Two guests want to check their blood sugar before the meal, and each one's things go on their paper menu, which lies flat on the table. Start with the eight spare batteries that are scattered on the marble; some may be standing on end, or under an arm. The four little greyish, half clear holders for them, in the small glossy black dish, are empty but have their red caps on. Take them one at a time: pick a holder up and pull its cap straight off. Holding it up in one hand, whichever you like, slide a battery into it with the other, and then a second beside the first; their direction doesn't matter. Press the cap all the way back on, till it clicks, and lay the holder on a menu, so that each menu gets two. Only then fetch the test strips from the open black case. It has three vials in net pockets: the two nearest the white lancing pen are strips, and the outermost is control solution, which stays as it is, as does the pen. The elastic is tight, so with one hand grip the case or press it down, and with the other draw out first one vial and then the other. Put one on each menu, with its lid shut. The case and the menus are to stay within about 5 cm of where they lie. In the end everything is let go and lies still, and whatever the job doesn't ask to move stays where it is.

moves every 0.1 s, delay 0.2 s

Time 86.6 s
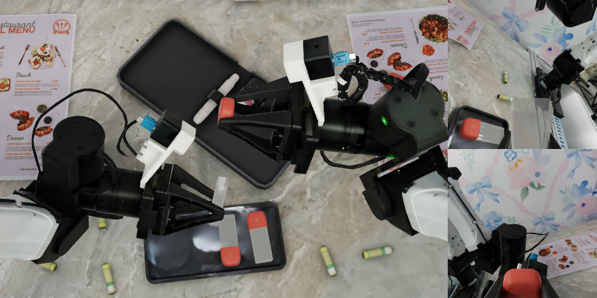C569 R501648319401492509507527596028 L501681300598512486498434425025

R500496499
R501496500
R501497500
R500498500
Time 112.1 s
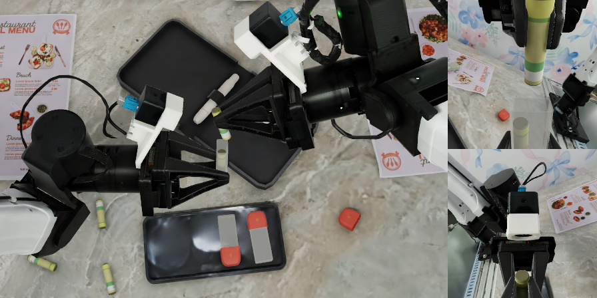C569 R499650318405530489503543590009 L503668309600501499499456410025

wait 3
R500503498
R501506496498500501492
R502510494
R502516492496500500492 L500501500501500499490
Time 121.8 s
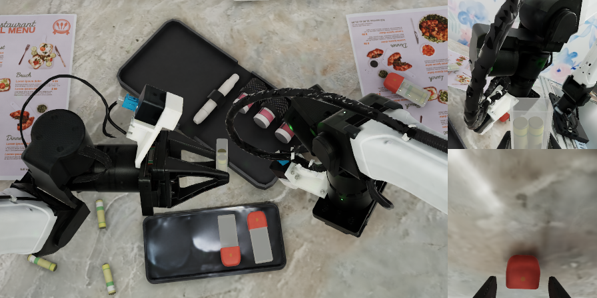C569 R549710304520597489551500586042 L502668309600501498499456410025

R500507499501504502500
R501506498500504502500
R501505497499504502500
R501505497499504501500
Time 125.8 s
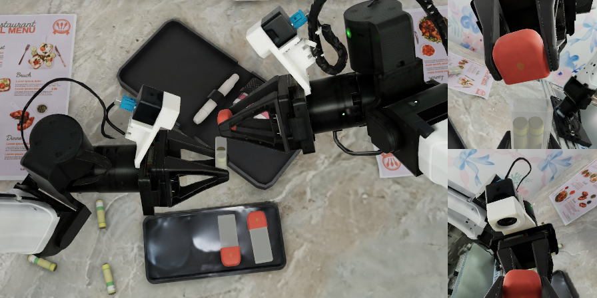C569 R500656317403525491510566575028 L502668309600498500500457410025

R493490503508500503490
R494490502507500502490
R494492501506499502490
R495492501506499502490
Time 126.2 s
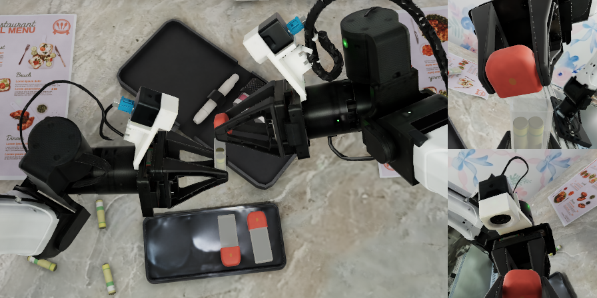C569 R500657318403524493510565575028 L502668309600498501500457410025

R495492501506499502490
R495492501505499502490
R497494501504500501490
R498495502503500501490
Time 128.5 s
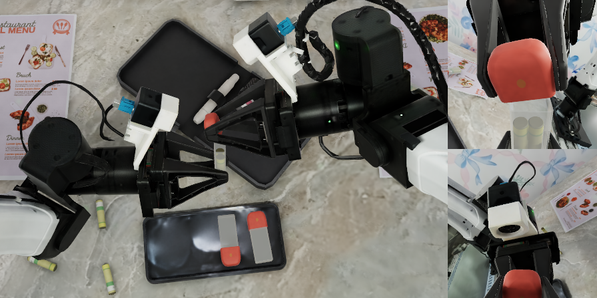C569 R497656317403523492508561579028 L502668309600498501500457410025

R503516493497499498490 L499498503501499499490
R503512492498498499490 L499499504500498499490
R504510490497498499490 L498500507500497499490
R504508487497497500490 L497501509500496500490
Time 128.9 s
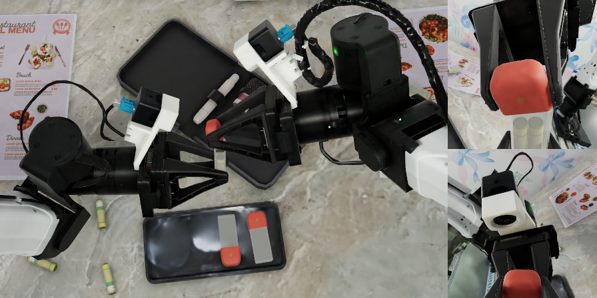C569 R497658316403524492509562578028 L502668309600498501500456410025

R505505485497496500490 L497502510500495500490
R506503484497496501490 L497503510500495500490
R505502483496495501490 L497503511499495500490
R504502483496495502490 L497503511499495501490
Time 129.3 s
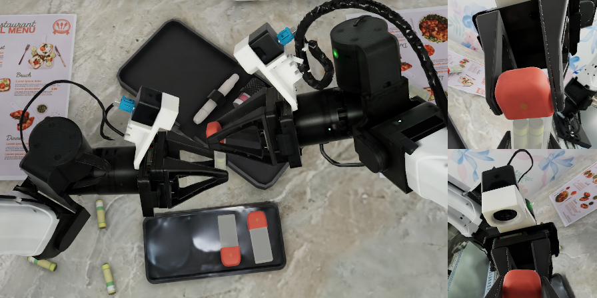C569 R498659315403524491508562578028 L502668309600498502501456410025

R504502483499496504490 L497503511499494501490
R504502483502497507490 L497503511499494500490
R504501484504498510490 L497502511500494500490
R503499486506499512490 L497501513500494500490
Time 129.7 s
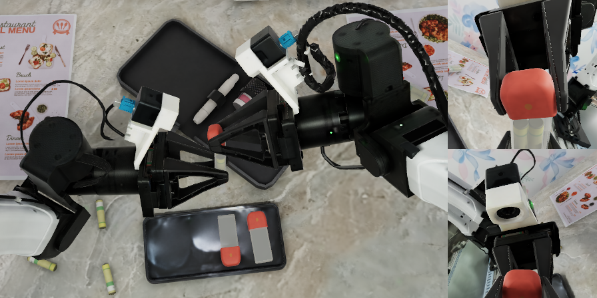C569 R498659315403522492507559580028 L502669309600499500500455411025

R503498488507499513490 L497500513501494500490
R503497488508499513490 L498499512501494500490
R502498489509499513490 L498499512500495500490
R502499490510499513490 L497499512500495500490
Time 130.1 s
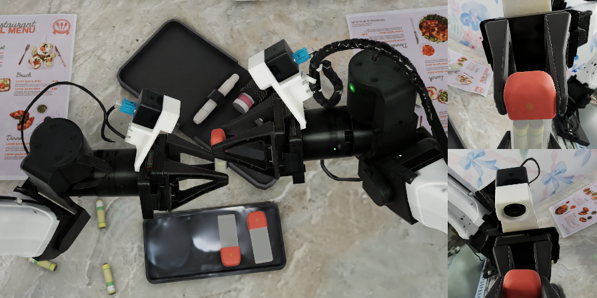C569 R499659314401512498505552585028 L502669308600499500500456410025

R501501491507499510490 L499498508500496499490
R500503493503499506490 L500496505501498499490
R500506493500499503490 L500495502502500498490
R499509494497499501490 L501494499502502498490
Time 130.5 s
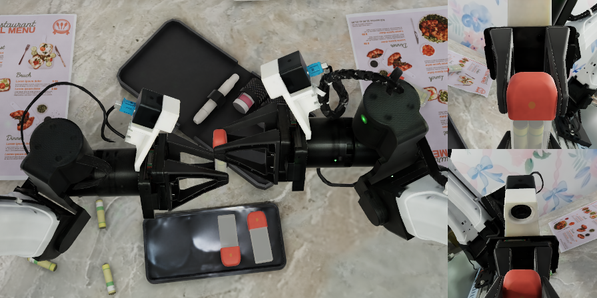C569 R499659314400502501502545589028 L502669309600499501501456410025

R499509493497499500490 L501495498
R499510493496499499490 L501496498
R500511493496499499490 L501496498
R500511493496499499490 L501497498
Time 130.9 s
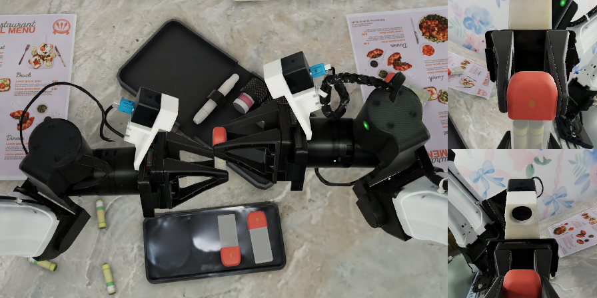C569 R499659314400500502502544590028 L502668309600498502501457410025

R500511493496498499490 L501497497
R500511493496498498490 L501497498
R500511493496498498490 L501497498
R500509494496498498490 L501495499
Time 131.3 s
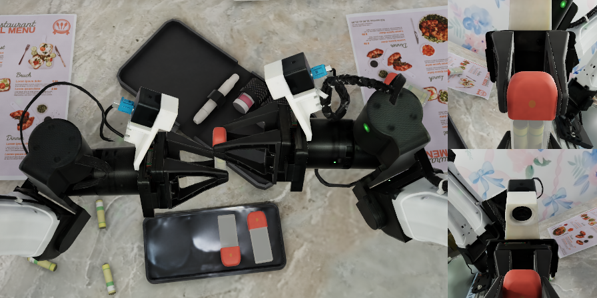C569 R499659314400499502502544590028 L502669309600498501500456410025

R499508495496498499490 L501494500
R499507496496498499490 L501494501
R499507496497498498490 L501494501
R499507497497499498490 L501494501
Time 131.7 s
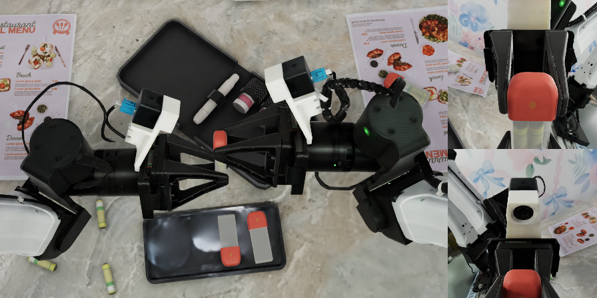C569 R499659314400499502502545590028 L502669308600498499499456410025

R499507497497499498490 L501494501
R499506497497499498490 L501494501
R499506497497499498490 L501494502
R500510496495498498490 L500491503504499498490
R501514495493498497490 L500488504505498498490
R502520493491498496490 L499482505507498497490
R503527491488498496490 L499477507509497496490
R503535485483495494490 L498466511513495493490
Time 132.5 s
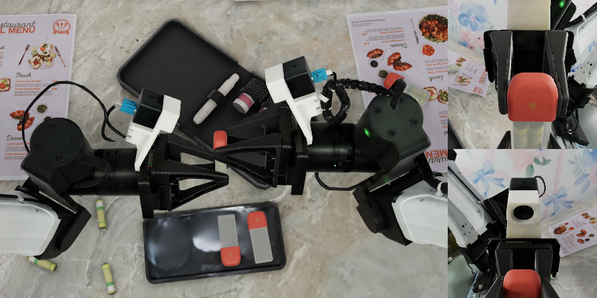C569 R499660313400499503502545589028 L502669308600499499498455411025

R503543480479493492490 L496456514518492490490
R503551473474490489490 L495444518523490486490
R503558467470487487490 L494432522528487483490
R502558467470487487490 L494431523529487482490
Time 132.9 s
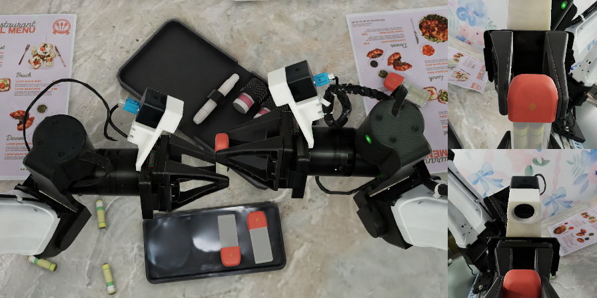C569 R500661313400498504502546589028 L503669308600500498498453412025

R503558467470486487490 L493431522529487482490
R502552470472488488490 L494436520527488484490
R502547474475489489490 L494442518525489485490
R502534483482493492490 L496456513519492489490
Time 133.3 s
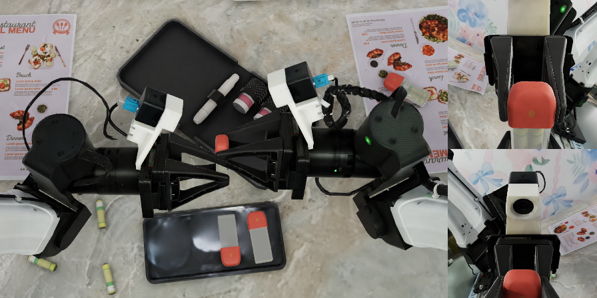C569 R499661313400498504502546589028 L503669308600500498498454411025

R501521492489496494490 L498471508513495493490
R502506500496500498490 L498486502506498497490
R503491508503504501490 L498500495500501501490
R504482511507506503490 L498509490496503503490
R505473516511508506490 L498519485492505506490
R504476514510507505490 L498515488494505505490
R503479511509505504490 L498513489495504504490
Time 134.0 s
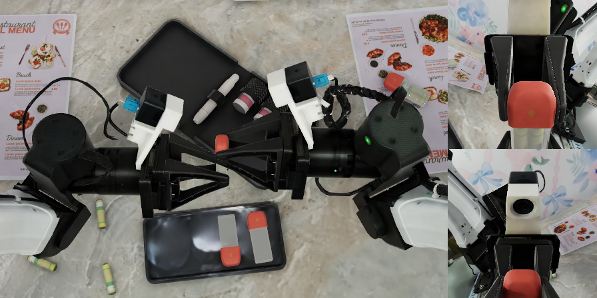C569 R500661313400498504502547588028 L503669308600500498498453412025

R501488504505502502490 L499504496499501501490
R499496498502498500490 L500496501503499499490
R499496499 L500496500503499499490
R499496499 L500497500
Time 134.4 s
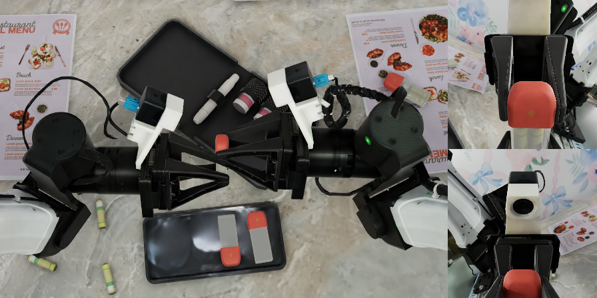C569 R500661313400498504503546589029 L502669308600500498498453412025

R499496499 L500497500
R499496499 L500497500
R499496499 L500497500
R499496499 L500497500
R499496499 L500497500
R499496499 L500497500
R501490504504502502490 L499502497499500501521
R503483509507504504490 L498507495497501502521
R505477513509506505490 L496513492494503504519
R508469520513510507490 L493527484488506507500
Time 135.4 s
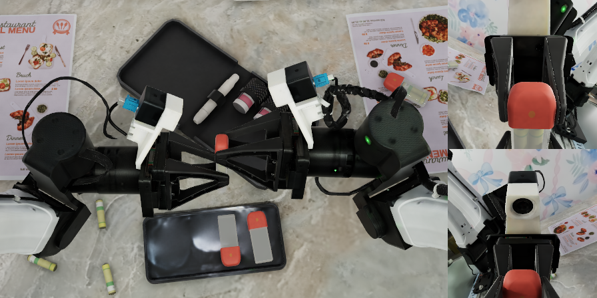C569 R499661312400499502501547588029 L503667310600499500499457410044

R514470521513511507490 L480530483486507508500
R518471520513512506490 L468529484486506507500
R538470530515520502490 L457530482489506509500
R556471539517528499490 L455529478493507511500
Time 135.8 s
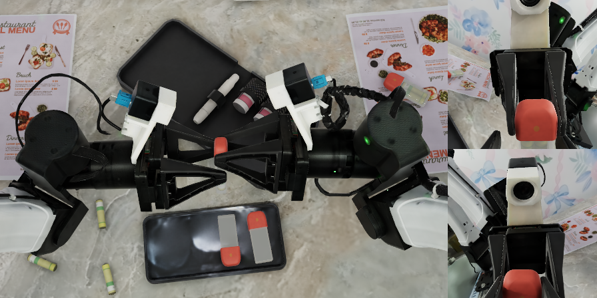C569 R500661313400498503502546589029 L499667311600499502502457410045

R574478553517538490490 L473535469504508519500
R580489564515545481490 L491546462512509527500
R582509567508545471490 L508557456518513536500
R583522567502542463490 L515565458522515544500
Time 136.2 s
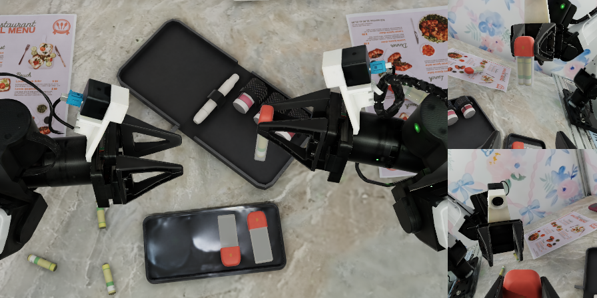C569 R518655324405502530529534589029 L488666311600507507508473404045

R585534565495536456490 L514568458526520549494
R587542559490531451490 L510568458528525553494
R588548554485524448490 L501568459527531554500
R590555548480518446490 L493568460524534554500
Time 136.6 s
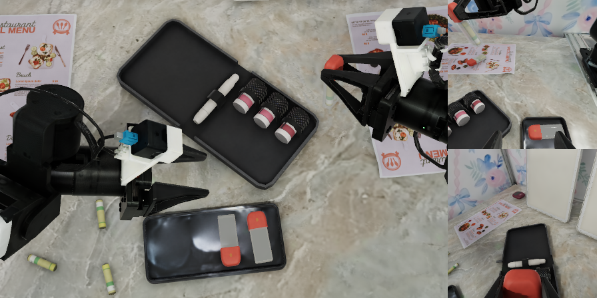C569 R540661344427533560567518572029 L499671306592538505501511401040

R592556543476510446490 L486571460519537553500
R593553539474504446490 L482567458517540552500
R593551535470496449490 L480559459515544550500
R592550530467491452490 L478553461513546549500
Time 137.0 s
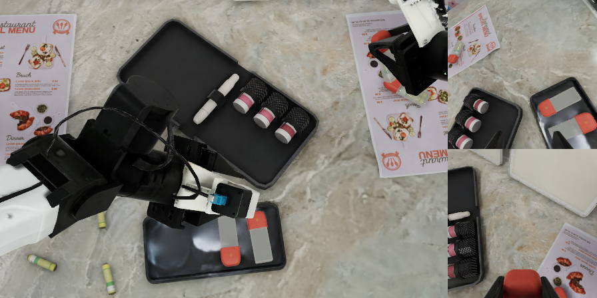C569 R561679362459574553578498563029 L507680302568573501461538416040

R583549520468489460490 L475549462511549548500
R574549509470488466490 L472547463508550548500
R554542495478491476490 L468543464505546545500
R540534492486495483490 L465538466502542543500
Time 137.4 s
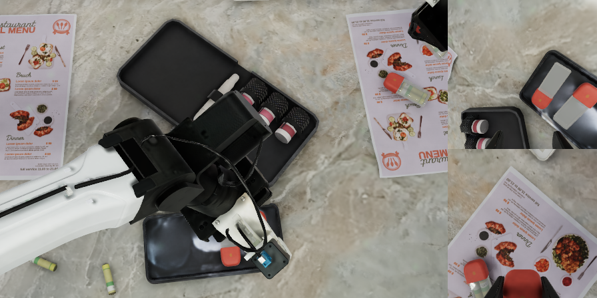C569 R581697376488596524568490573029 L513687299538593502418534454040

R529519491494498489490 L461532468497530536500
R525508499499500491490 L460527471494520529500
R523504502501501493515 L459524473491511524500
R523501505502502493515 L463522474489506520500
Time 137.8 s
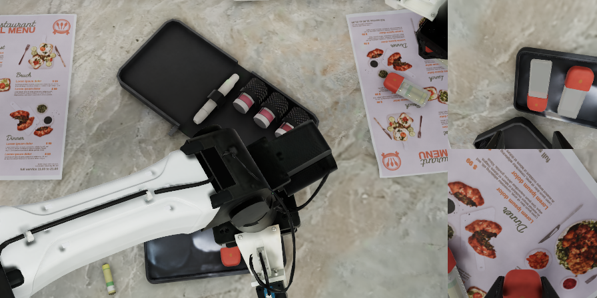C569 R585706373495599511562494578029 L514691297516598507402517486040

R522501505502502494513 L467522473488504518500
R522500505502502494500 L469521473487503517500
R521500505502502494500 L470521472487502516500
R521500505502502494500 L471519474487501515500
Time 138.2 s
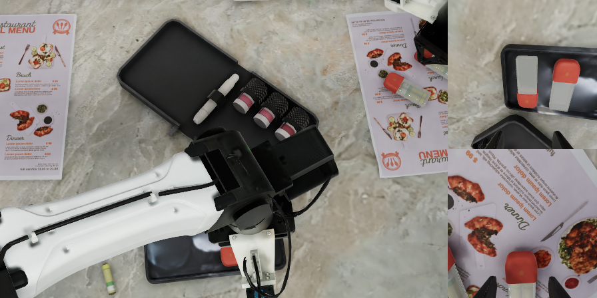C569 R586706373496599511561494579042 L512692297512599508401513490040

R519500505502502495500 L475513478489501512500
R513500504502502497500 L478509483491500510500
R506491503 L482505488494500508500
R500482502 L487503492496500506500
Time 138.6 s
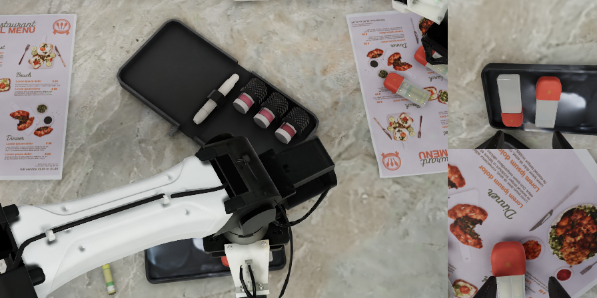C569 R591707373501599512563491577042 L508696292504600499400504491040

R491470494497499502500 L492501496498500503500
R483461486493498505500 L496500499
R478467479490497506500 L499500500
R475480473487497508500
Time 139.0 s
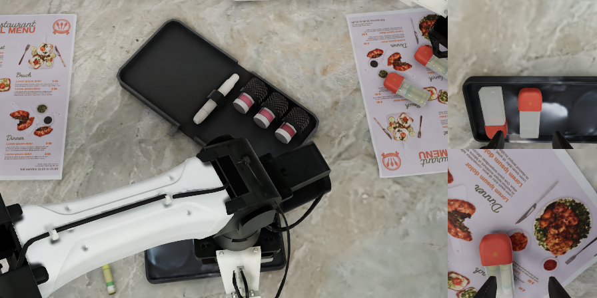C569 R592700375502599514563488577042 L505697290499600495400499491040

R477496474487497508500 L501499502
R480501480490497506500 L501499502
R484501487494498505500 L501499502
R487499492496498504500 L501499502
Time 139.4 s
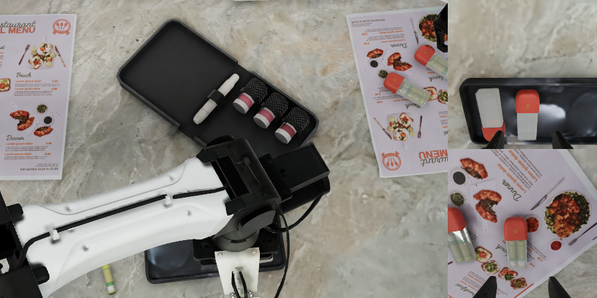C569 R589695370498600506562497578042 L505697290499600495400498491040

R487499494497499504500 L501499502
R487499495498499504500 L501499502
R489499496498499503500 L501499502
R493499498 L502499501
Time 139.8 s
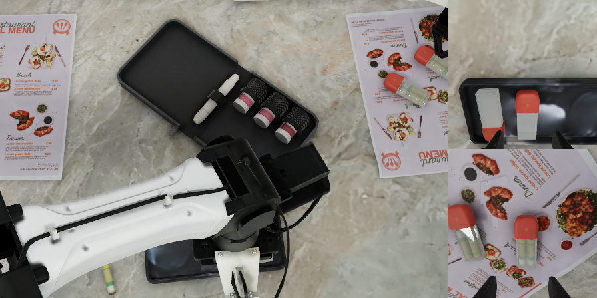C569 R587695369496600503562500579042 L504697290499600495400498491040

R497499498 L502499501
L502499501
L501499501
hold
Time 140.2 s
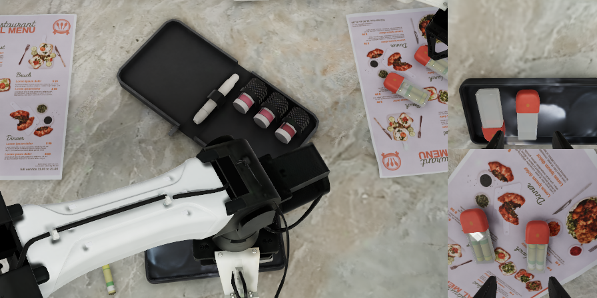C569 R585695368494600502561502579042 L505697290499600495400499491040

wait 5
L500502501
L500505502
L499513503
L500520503
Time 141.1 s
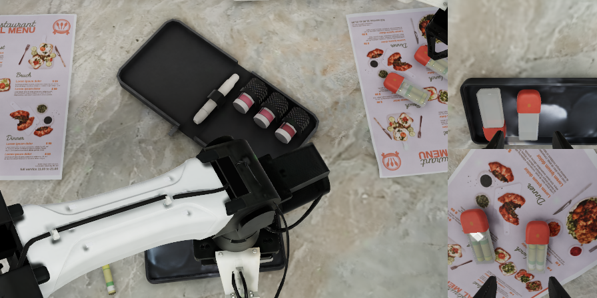C569 R585695368494600502561502579042 L505697290499600495400499491040

L501525502
L502527503
L503528503
L502529503
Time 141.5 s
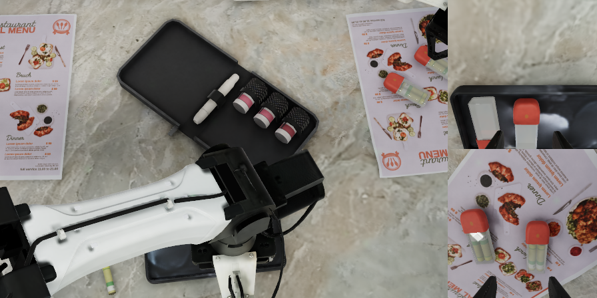C569 R585695368494600502561502579042 L504702289500600496400500492040

L502524503
L502519502
L502513502
L501510502
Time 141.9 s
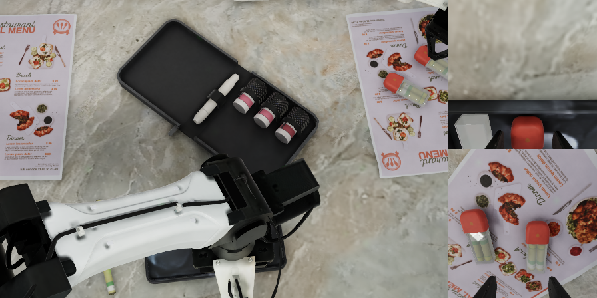C569 R585695368494600502561502579042 L504708289500600496400500492040

L500509502
L499509501
L498507501
L499503501
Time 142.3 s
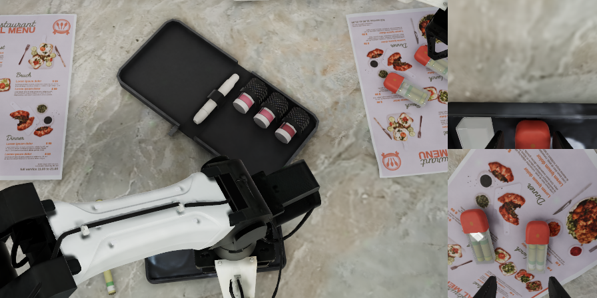C569 R585695368494600502561502579042 L505710290500600496400500492040

hold
hold
hold
L500500500500500501460
L500500500500500501460
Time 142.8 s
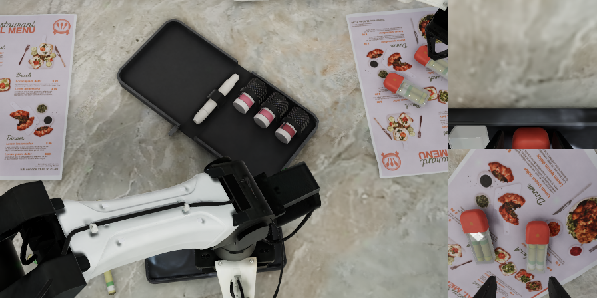C569 R585695368494600502561502579042 L505711290500600496400499492040

L500500500500500500472
L500499500500500500472
L500499500500500500472
L500492500
L500485500
L500472502499495497490
L500461503498490494490
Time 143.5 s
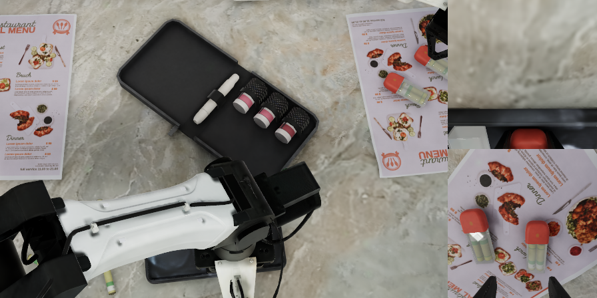C569 R585695368495600502561502579042 L505710290499600496400499492028

R499499499501500501500 L499457505495477485490
R498499499 L501454506493466478490
R485495489508504507515 L501459506489457472490
R473491479514508513515 L506465507486453468490
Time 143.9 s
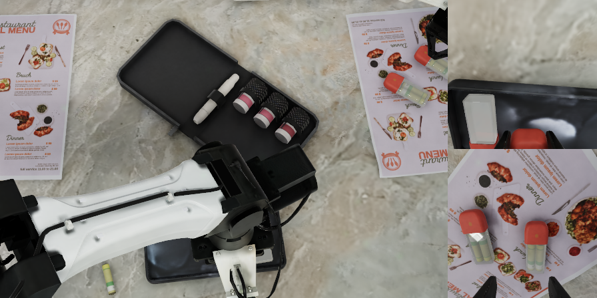C569 R585695368495600503561501579042 L503701293508600495403507476028

R454477468524513524508 L511468508482452465490
R440456477538516532500 L516465511480453462490
R429449480542515540500 L519460513478455459490
R423450483542512546500 L520456514476457457490
